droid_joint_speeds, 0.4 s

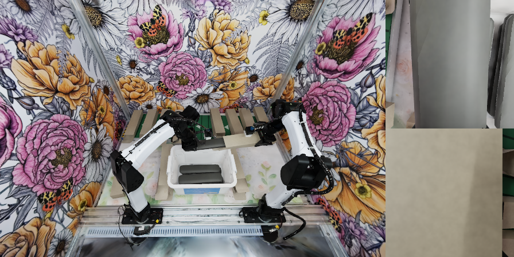R joints -8 94 100 -91 -23 -106, 298 -277 238, 15 39 -91, 97 12 21, 70. L joints -40 99 105 -77 9 43, 269 38 231, 14 -32 -94, -99 -10 -11, 46. Camera -176 30 853, 67 2 -74, 0 -100 -3

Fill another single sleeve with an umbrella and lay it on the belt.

[-0.01, -0.03, -0.12, 0.10, -0.05, -0.01, 0.33, -0.11, 0.12, 0.13, -0.01, -0.07, -0.13, 0.63]
